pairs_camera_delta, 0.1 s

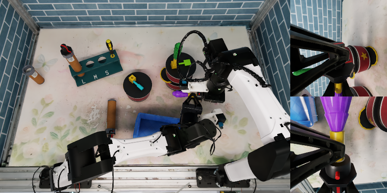R 229 1 728, 1 38 92, 14 -92 38, 20. L 176 2 732, 24 -77 59, 3 61 79, 14. Camera 845, -1 -37 -93

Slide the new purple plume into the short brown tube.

R: position x=+0 y=+0 z=+0 rotation rx=+0.0 ry=+0.0 rz=-0.1 grip=-12 | L: position x=+2 y=+1 z=-2 rotation rx=-0.5 ry=+0.9 rz=+0.9
